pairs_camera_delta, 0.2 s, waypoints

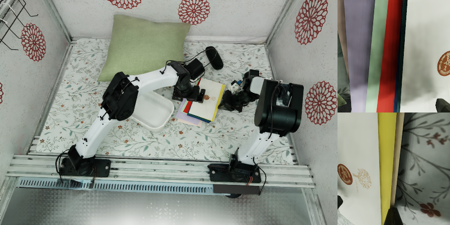R 243 -27 948, -50 27 82, 81 47 34, 0. L 107 -58 960, 32 40 86, 91 13 -40, 93. Camera 839, 0 -49 -87

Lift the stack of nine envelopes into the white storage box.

R: position x=-6 y=+9 z=+4 rotation rx=-1.8 ry=-0.6 rz=+0.1 | L: position x=+6 y=+7 z=+3 rotation rx=-0.6 ry=-1.1 rz=+0.8
